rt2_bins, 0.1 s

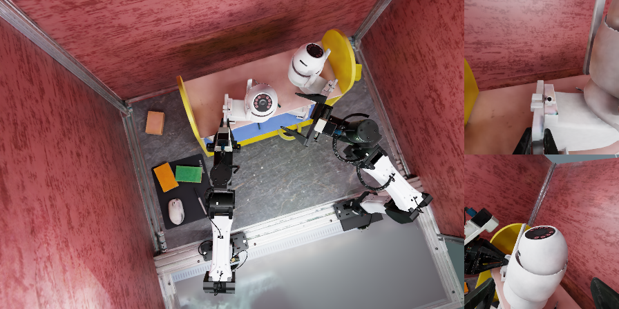R 364 -13 555, 55 81 19, 71 -58 40, 90. L 415 167 454, 94 -33 -2, -33 -94 0, 9. Camera 186 209 1328, 14 -4 -99, -29 -96 0

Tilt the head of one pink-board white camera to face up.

0 128 128 128 128 128 128 1 128 128 128 128 128 128 255
